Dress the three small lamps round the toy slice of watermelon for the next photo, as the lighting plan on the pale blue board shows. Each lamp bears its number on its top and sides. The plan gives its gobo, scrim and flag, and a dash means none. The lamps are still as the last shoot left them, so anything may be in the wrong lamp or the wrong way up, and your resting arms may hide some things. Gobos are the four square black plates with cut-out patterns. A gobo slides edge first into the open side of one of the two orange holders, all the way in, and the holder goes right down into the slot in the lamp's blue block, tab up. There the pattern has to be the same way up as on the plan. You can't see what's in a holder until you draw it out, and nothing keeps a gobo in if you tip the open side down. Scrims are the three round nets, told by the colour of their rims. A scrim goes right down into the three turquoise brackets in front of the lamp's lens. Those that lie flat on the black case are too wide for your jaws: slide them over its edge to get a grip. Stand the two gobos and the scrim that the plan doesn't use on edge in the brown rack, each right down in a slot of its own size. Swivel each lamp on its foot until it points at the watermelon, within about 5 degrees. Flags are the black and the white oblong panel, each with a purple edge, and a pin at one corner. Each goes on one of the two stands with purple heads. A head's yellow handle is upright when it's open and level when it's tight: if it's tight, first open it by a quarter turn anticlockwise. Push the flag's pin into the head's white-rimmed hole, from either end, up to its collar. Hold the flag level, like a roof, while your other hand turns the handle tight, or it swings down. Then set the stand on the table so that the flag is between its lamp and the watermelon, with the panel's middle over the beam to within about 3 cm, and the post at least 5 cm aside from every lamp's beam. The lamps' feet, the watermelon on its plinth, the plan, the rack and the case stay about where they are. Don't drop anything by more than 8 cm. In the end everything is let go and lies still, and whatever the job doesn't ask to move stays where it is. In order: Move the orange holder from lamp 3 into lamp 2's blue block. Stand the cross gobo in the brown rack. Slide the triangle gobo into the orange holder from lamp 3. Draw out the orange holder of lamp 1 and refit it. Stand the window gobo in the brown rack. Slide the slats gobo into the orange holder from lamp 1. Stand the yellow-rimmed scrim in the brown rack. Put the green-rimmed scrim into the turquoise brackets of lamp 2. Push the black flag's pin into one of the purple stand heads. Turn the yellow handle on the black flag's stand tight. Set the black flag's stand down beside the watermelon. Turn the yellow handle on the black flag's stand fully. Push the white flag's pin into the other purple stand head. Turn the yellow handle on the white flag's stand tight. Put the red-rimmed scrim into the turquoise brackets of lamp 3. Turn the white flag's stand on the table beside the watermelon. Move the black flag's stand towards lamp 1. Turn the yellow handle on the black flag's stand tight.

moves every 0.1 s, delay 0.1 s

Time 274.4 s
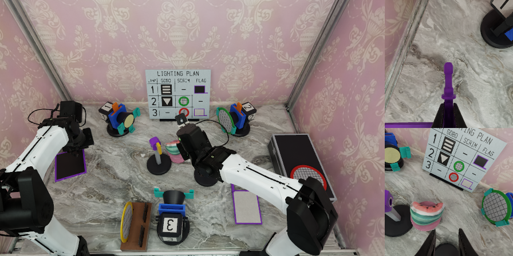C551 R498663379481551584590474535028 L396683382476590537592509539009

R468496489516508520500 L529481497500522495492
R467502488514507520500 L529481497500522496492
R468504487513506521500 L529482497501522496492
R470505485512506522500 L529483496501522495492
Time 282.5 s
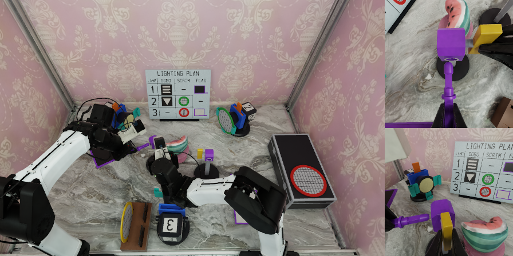C551 R471676375469520593595502531012 L450679373544584532554503416009

R501503500 L497502496
R501503500 L498503496
R501503500 L498502496
R501503500 L499502497
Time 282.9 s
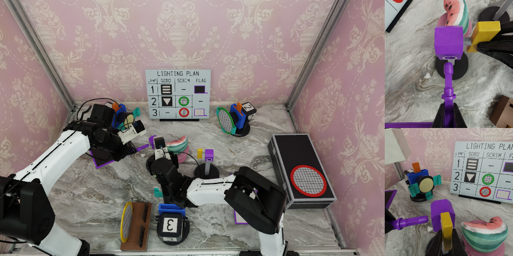C551 R471676375469520593595502531012 L450680372544584531553503415009

R501503500 L499501498
R501503500
R501503500
R501503500
R501503500
R501503500
R501503500 L503501500500501500492
R501503500 L506501501501502500492
R501503500 L506501501
R501503500 L504501502
R501503500 L503501502
R501503500 L503501502
R501503500 L503501502
R501503500 L503501502
R501503500 L503501502
R501503500 L503501502
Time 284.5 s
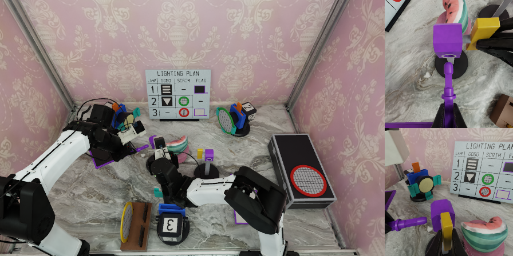C551 R471676375469520593595502531012 L450680372544585530553503415009

R501503500 L502501502
R501502500 L501500502
R501503500
R501503500
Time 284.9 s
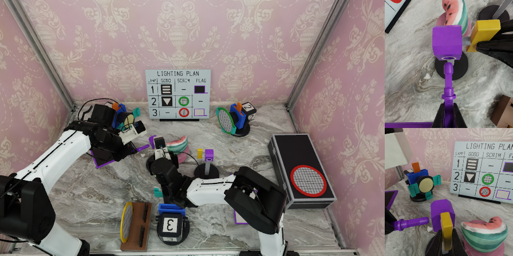C551 R471676375469520593595502531012 L450680372544584530552503415009

R501503500
R501503500
R501503500 L499502501502501499492
R501503500 L499504503504503497492
R501502500 L498505503504503497492
R501503500 L503501502503503497492
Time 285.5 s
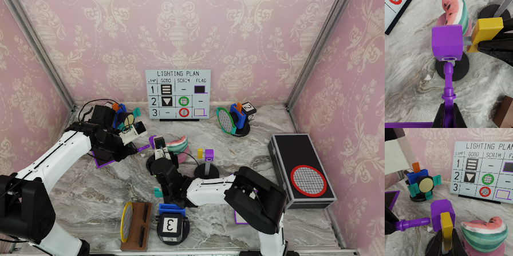C551 R471676375469520593595502531012 L451681373545584531551505414009

R501502500 L506497503503502498492
R501503500 L506497502
R501503500 L503498501
R501503500 L502499500
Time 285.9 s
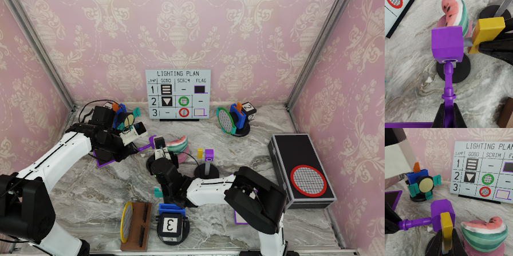C551 R471676375469520593595502531012 L451682374546583532549506413009

R501503500 L502499499
R501503500 L502499499
R501502500
R501503499
R501503500 L502499499
R501503500
R501503499 L501499499
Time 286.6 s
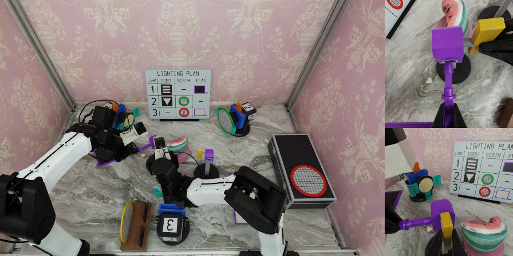C551 R471676375469520593595502531012 L451682374546582533549507413009

R500503499
R500503499 L501498499
R500503499
R500502499 L501498500
R500503499 L504498501
R500502499 L507497503499499499492
R500502499 L510496504
R499503499 L513496506
R499503499 L515496509
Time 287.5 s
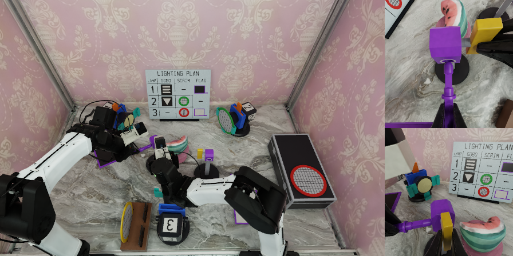C551 R471676376471520593596502530012 L452682374547582532550505414009

R497503498 L517496511
R496503496 L517497511
R494504495499497499500 L518498510
R492504493499496498500 L519499510
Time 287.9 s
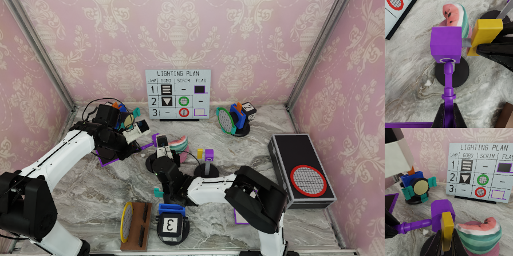C551 R473676377473519594596503527013 L454681375546583532552505414009

R492504493499496498500 L518500510
R492504493499496498500 L519501511
R493504495499496498500 L521501511502502499492
R493504495499496498500 L520501510502503499492
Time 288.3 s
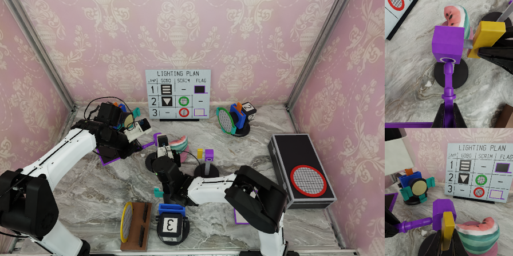C551 R474676377474519595597502526013 L455680376545583532553505415009

R494503495499496499500 L519502508502503499492
R494502496500497499500 L518502507502504499492
R495502496 L518502507502504498492
R495502496 L518502506502504498492
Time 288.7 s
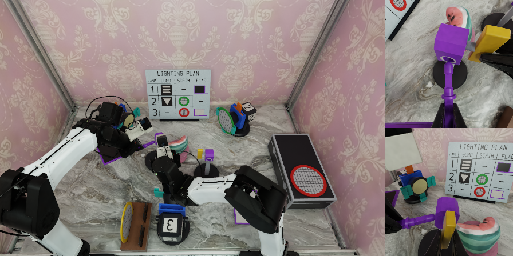C551 R473676377473520594596501527013 L455680377544584533554505416009

R495502496 L518502506502504498492
R496502496 L518502506502504498492
R496502497 L518502506502504498492
R497501497 L518502506502505498492
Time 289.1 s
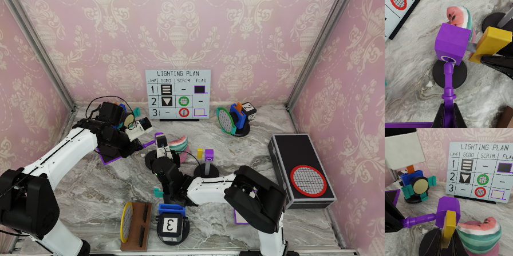C551 R473676377473520594596501528013 L455680377543584533554505416009

R499501498 L519502506502505498492
L519502506502505497492
L519502506502505497492
L519502506502505497492
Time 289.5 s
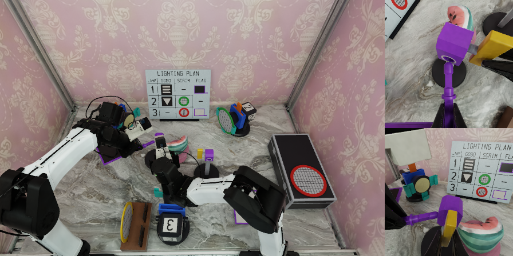C551 R472677377472520594596500529013 L455680377543584533554505416009

L513501504502506498492
L508500502502507498492
L503499499502508498492
L499498497502509497492
R503498502 L502498497502508497492
R506495505501504502500 L502496496502508497492
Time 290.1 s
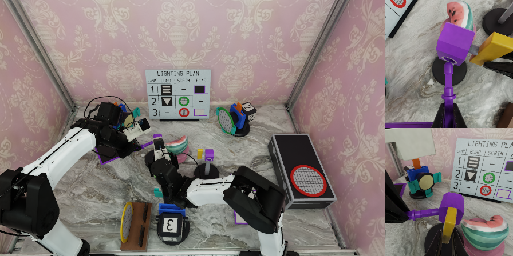C551 R470679374468523592594499533012 L453681377543584533552506415009

R508484509503506506500 L502495494502509497492
R505470511506506510500 L501494492502509496492
R504467511507506511500 L501494495502506497492
R502468509507505511500 L499492497503505498492
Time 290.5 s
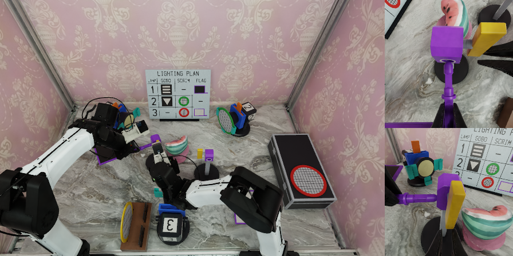C551 R471685373469529590594494534012 L452682375546584529548505412009

R501468508506504511500 L497490498504505498492
R499469507506503510500 L494489497504505498492
R499470507506502510500 L494489495504504498492
R498470507506502510500 L494491495503503499492
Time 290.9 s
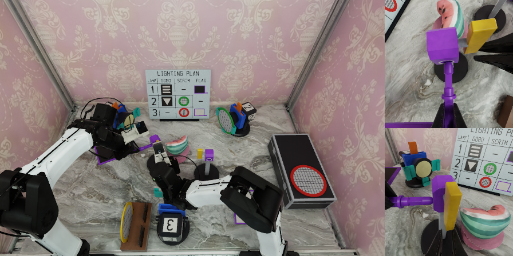C551 R472685374471528591595494532012 L452681374548583529544505410009

R498473506506502509500 L495493496
R497481503504500506500 L495495497
R496482502504500505500 L495496498
R496482502503500505500 L494496498
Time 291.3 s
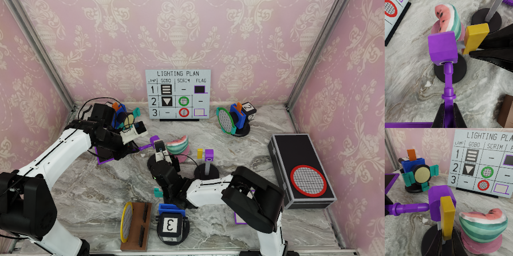C551 R472682375471526592595497531012 L452680374550581529542506410009

R497483502503500505500 L494496498
R498489501502500503500 L495497498
R500504499 L496497498
R501519498497499494500 L498499498
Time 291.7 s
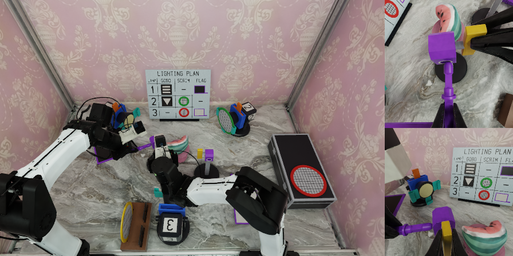C551 R471673376470517594595505530012 L451679373550581529542507410009

R501521498496499494500 L498500499
R501521498496499494500
R501520498496499494500
R501520498496499494500 L499500502
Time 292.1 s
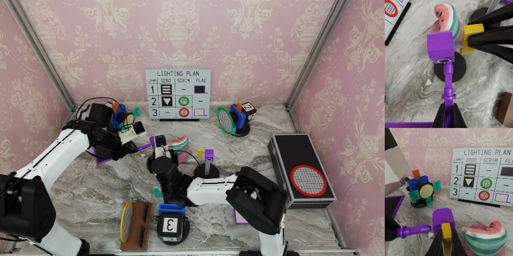C551 R471672376470517594595505530012 L451679373550582529542506409009

R501520498496499494500 L499500502
R501519498496499494500 L499500502
R501519498496499494500 L499500502
R501519498497499494500 L499500502
R501519498497499494500
R501519498497499494500
R502518498497499495500
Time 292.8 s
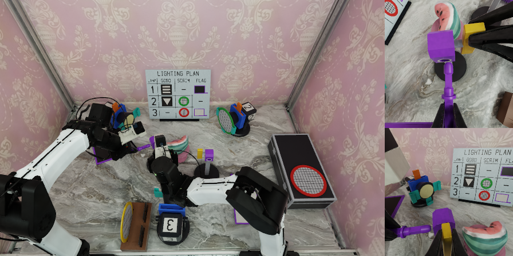C551 R471672376470517594595505530012 L451679373550582529542506410009

R502518498497499495500 L500501500499498501492
R502517498497500495500 L500502499497496502492
R502517498497500495500 L499503498496494503492
R503516499497500495500 L499504498495492503492
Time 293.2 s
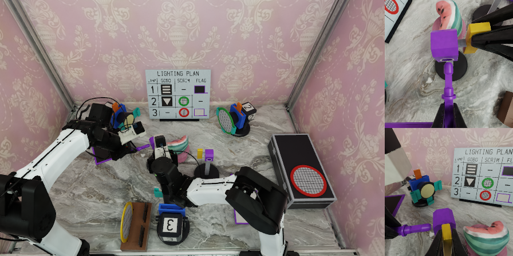C551 R470673376469517593595505531012 L450679373548583529544507410009

R504510500498501496500 L500502498496493502492
R504499500 L502501498497496501492
R504491502501502501500 L502500499498497500492
R503485503503503503500 L502499499
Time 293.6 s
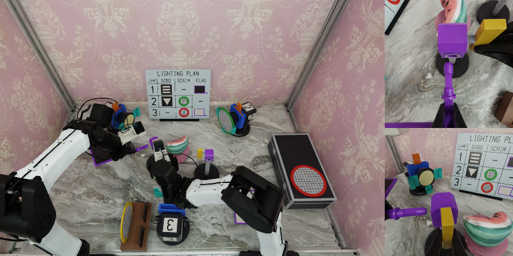C551 R470681375468524592594499533012 L449680373544585530548505413009

R503484503503503504500 L503499499
R503484503503503504500 L503499499
R503485503503503504500 L503499499
R503485503503503504500 L502499499
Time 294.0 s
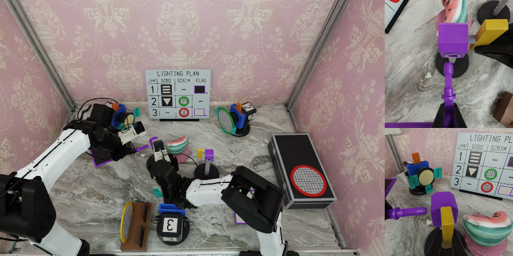C551 R470681375468524592594499533012 L449680373544585529549504413009

R503485503503503503500
R503485502503502503500
R503486502503502503500
R502486502503502504500
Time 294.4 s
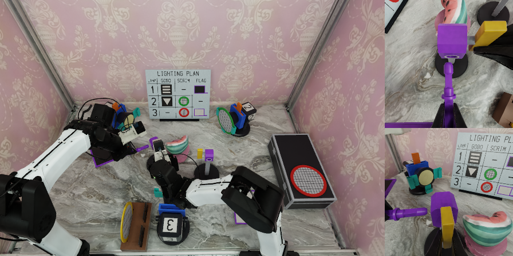C551 R470681375469524592595499533012 L450680372544585529550504413009

R502486502503502504500
R502486503503502504500
R501487502503501504500
R499487502503501504500
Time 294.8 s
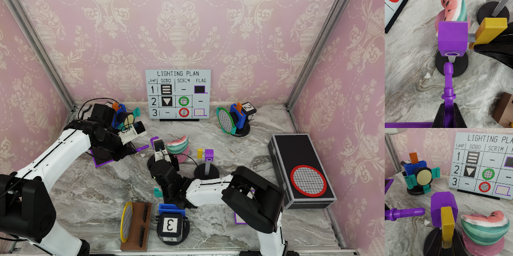C551 R471681375470524592595498531012 L450680372544585529550504413009

R499487501502500504500
R498487501502500504500
R498488501502500504500
R498488501502500504500
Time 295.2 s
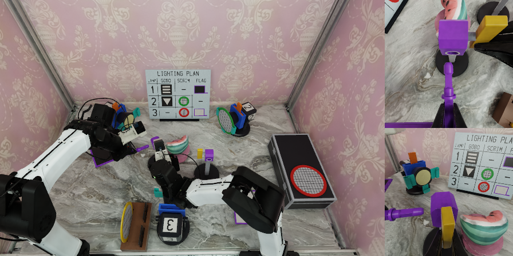C551 R472681375471525592595498531012 L450680372544585529550504413009

R497488501502500504500
R497489501502499504500
R496489501502499504500
R495493500502498503500
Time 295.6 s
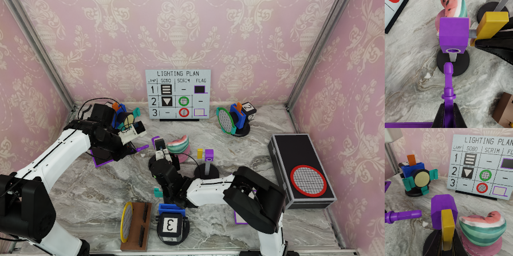C551 R472679375472523593596499529013 L450680372544585529550504413009

R494500499
R493505499499497500500
R494507498498497499500
R494507498499497499500
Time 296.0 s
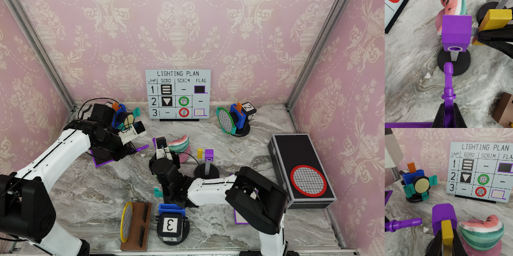C551 R473676376472520594596501528012 L450680372544585529550504413009

R494507498499497499500
R494507499499497499500
R496509499498498498500
R497516497496498495500
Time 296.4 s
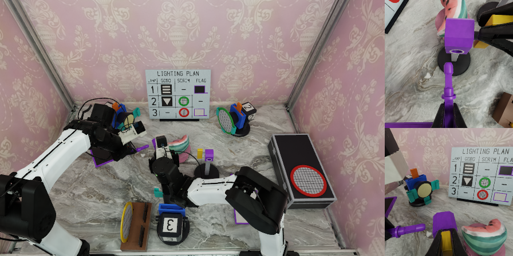C551 R472673376471516594596505529012 L450680372544585529550504413009

R497520496495498493500
R498521496495498493500
R499520496495498493500
R499519497496498494500
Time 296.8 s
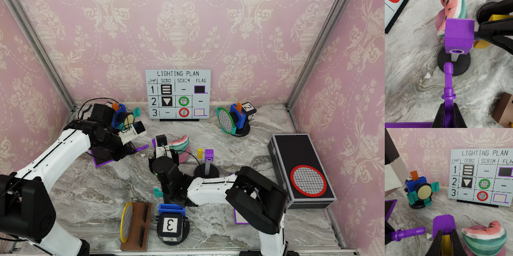C551 R472673377471516594596505528012 L450680372544585529550504413009

R499517497496498495500
R500513498497499496500
R500512499498499497500
R500510499
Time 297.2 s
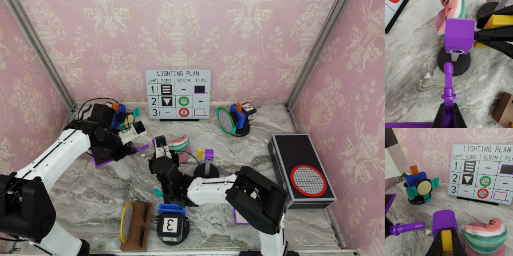C551 R472674376471519594596502529012 L450680372544585529550504413009

R500510499
R501510499 L500500502500502499492
R501510499 L500501503501504499492
R501509499 L502502504502508499492
R501509499 L506505505502512498492
R501509499 L508506504501513497492
